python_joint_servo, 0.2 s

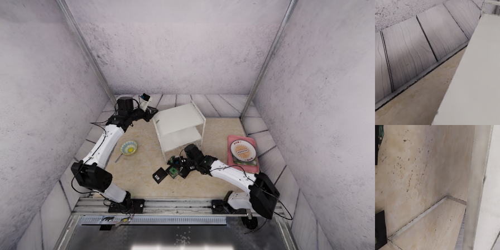R joints 50 74 48 -15 22 -72, 286 -65 164, 73 29 -62, 57 23 79, 50. L joints -10 93 97 -29 31 13, 450 143 372, 69 -63 -35, -68 -74 0, 12. Camera -129 -63 893, 66 1 -75, 1 -100 0
right.servo_j([0.869, 1.297, 0.832, -0.262, 0.377, -1.265])
right.gripper.move(0.050)
left.servo_j([-0.168, 1.621, 1.694, -0.508, 0.550, 0.226])
left.gripper.move(0.012)

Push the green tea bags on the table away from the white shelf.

right.servo_j([0.839, 1.330, 0.849, -0.294, 0.316, -1.296])
left.servo_j([-0.168, 1.633, 1.669, -0.575, 0.543, 0.228])
